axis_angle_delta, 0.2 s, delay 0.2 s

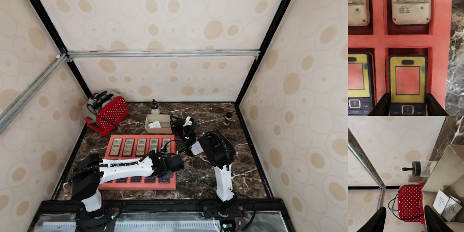R 465 -52 139, 85 52 0, 0 0 -100, 56. L 169 -9 73, 33 -2 -94, -2 -100 2, 49. Camera -129 -55 885, 64 -1 -77, -1 -100 0

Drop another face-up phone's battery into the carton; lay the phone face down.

right rotation: -0.49 -0.45 0.75 0.1; gripper: 5.6
left position: 1.5 0.7 5.2; rotation: 0.25 0.86 -0.44 2.3; gripper: 3.7
